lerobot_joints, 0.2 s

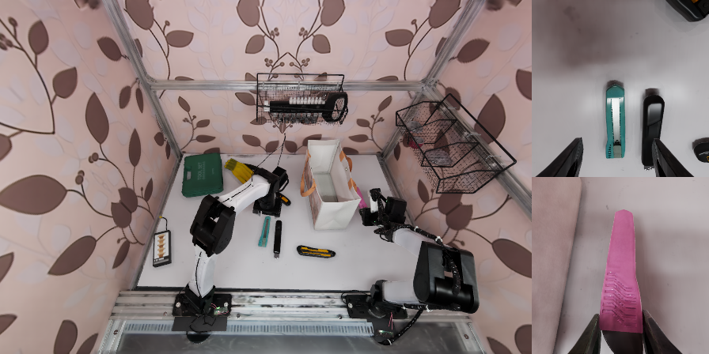R joints -13 80 31 5 -14 -12, 349 -346 60, 73 7 -68, 8 -100 -2, 33. L joints -36 117 96 -68 1 -25, 321 75 78, 0 -2 -100, -17 -98 2, 62. Camera -127 76 891, 62 1 -78, 1 -100 -1
{"right_j1.pos": -12.7, "right_j2.pos": 79.6, "right_j3.pos": 30.9, "right_j4.pos": 4.7, "right_j5.pos": -13.8, "right_j6.pos": -11.9, "right_grip.pos": 36, "left_j1.pos": -36.0, "left_j2.pos": 116.5, "left_j3.pos": 96.2, "left_j4.pos": -68.5, "left_j5.pos": 0.8, "left_j6.pos": -25.4, "left_grip.pos": 67}

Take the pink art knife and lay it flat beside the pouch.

{"right_j1.pos": -8.7, "right_j2.pos": 87.7, "right_j3.pos": 35.1, "right_j4.pos": 13.9, "right_j5.pos": -12.1, "right_j6.pos": -6.2, "right_grip.pos": 0, "left_j1.pos": -36.3, "left_j2.pos": 117.3, "left_j3.pos": 96.1, "left_j4.pos": -68.8, "left_j5.pos": -0.1, "left_j6.pos": -25.4, "left_grip.pos": 68}
